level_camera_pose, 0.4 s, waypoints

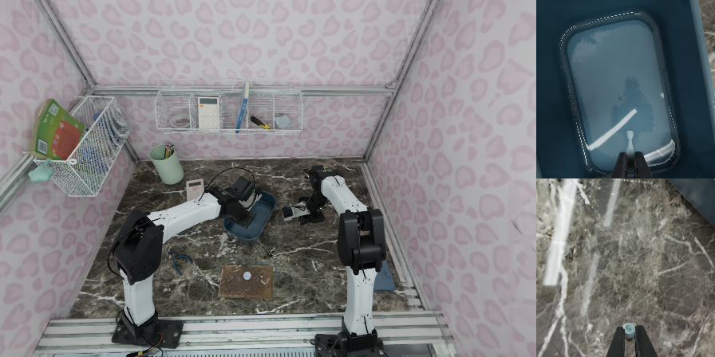R 129 809 468, -32 94 -8, -28 -1 96, 10. L -82 797 474, 20 93 31, 80 2 -59, 8. Camera 877, 0 76 64, 100 0 0
R532702367468594492472499596010 L480699369520593531580502441008

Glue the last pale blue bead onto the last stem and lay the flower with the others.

R536668362486597518482480596000 L478693339514598514539507408000
